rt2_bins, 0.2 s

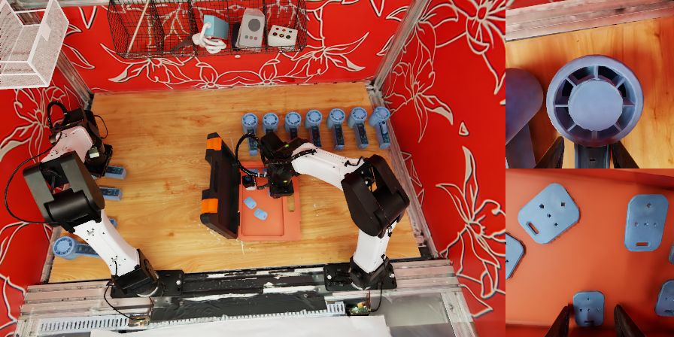R 270 -76 28, 0 14 -99, 100 7 1, 40. L 354 496 48, 5 30 -95, 99 -13 1, 44. Camera -103 5 888, 47 -1 -88, -3 -100 0

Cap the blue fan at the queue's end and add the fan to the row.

0 128 128 127 127 129 128 150 127 128 126 128 128 128 135
